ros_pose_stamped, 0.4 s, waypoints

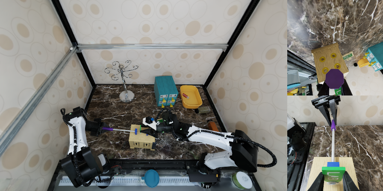R 172 73 205, 8 93 -35, 100 -8 2, 30. L 185 294 173, 23 -56 -80, 94 -8 33, 17. Camera -137 68 883, 65 0 -76, 0 -100 1
right_pose: {position: {x: 0.1717, y: 0.0729, z: 0.2052}, orientation: {x: -0.600, y: -0.560, z: -0.424, w: 0.381}}
right_gripper: {position: 0.0296}
left_pose: {position: {x: 0.1852, y: 0.2945, z: 0.1730}, orientation: {x: 0.730, y: 0.605, z: -0.094, w: 0.304}}
left_gripper: {position: 0.0174}

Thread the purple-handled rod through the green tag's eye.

right_pose: {position: {x: 0.1717, y: 0.0728, z: 0.2050}, orientation: {x: -0.601, y: -0.560, z: -0.424, w: 0.381}}
right_gripper: {position: 0.0249}
left_pose: {position: {x: 0.1837, y: 0.2896, z: 0.1731}, orientation: {x: 0.728, y: 0.606, z: -0.093, w: 0.306}}
left_gripper: {position: 0.0000}
